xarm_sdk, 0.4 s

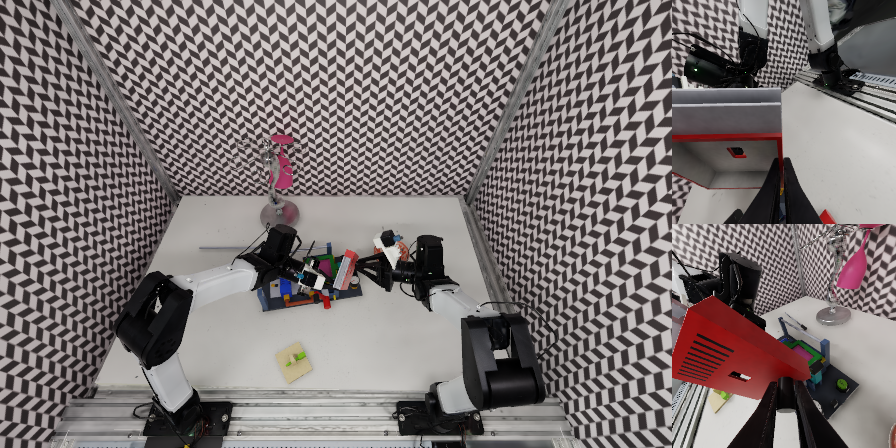R 328 -125 172, 31 93 -21, 89 -36 -29, 20. L 268 -58 168, -26 -93 -25, -80 35 -48, 3. Camera -107 -60 880, 63 0 -77, 0 -100 -1
right.set_servo_cartesian([327.6, -125.3, 171.8, -126.8, -69.0, 16.5])
right.set_gripper_position(191)
left.set_servo_cartesian([267.9, -57.6, 168.3, -117.1, -57.1, -172.2])
left.set_gripper_position(27)

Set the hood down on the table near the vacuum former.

right.set_servo_cartesian([327.7, -125.4, 172.8, -126.7, -69.0, 16.9])
right.set_gripper_position(183)
left.set_servo_cartesian([268.0, -57.5, 168.3, -117.1, -57.1, -172.2])
left.set_gripper_position(0)
